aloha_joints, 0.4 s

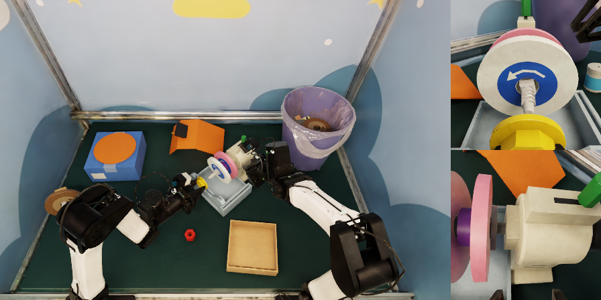R joints 18 87 55 -5 -12 -24, 407 -142 161, 69 42 -59, 64 -74 22, 32. L joints -32 113 29 81 14 0, 354 34 111, 69 -72 -6, -72 -69 0, 33. Camera -133 -43 882, 64 -2 -76, 0 -100 2
[-0.552, 1.981, 0.507, 1.415, 0.240, 0.006, 0.36, 0.309, 1.514, 0.960, -0.090, -0.202, -0.419, 0.34]

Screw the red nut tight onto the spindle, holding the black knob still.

[-0.552, 1.981, 0.507, 1.415, 0.240, 0.006, 0.00, 0.231, 1.497, 0.841, 0.109, -0.401, -0.811, 0.45]
